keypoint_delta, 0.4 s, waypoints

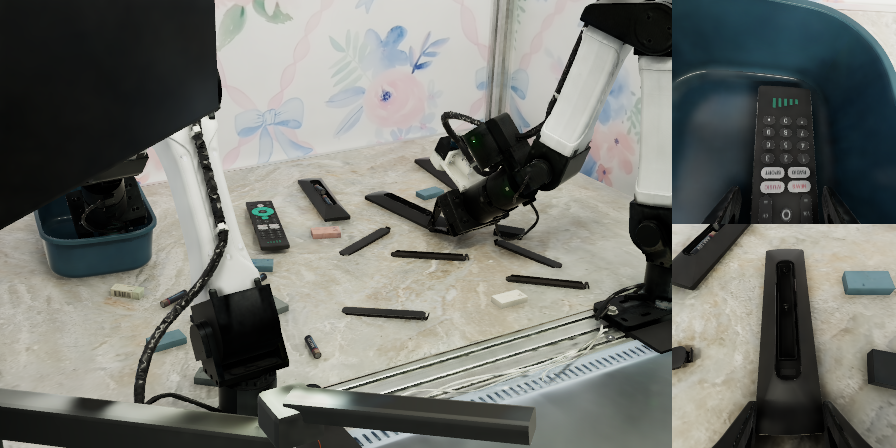R 180 623 1436, -48 61 63, 79 0 61, 43. L -333 610 1373, -14 70 70, 93 -16 34, 50. Camera 639, 1 40 92, 100 -1 0

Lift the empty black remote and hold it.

R500461483488474506465477498 L502468498491492506498489511
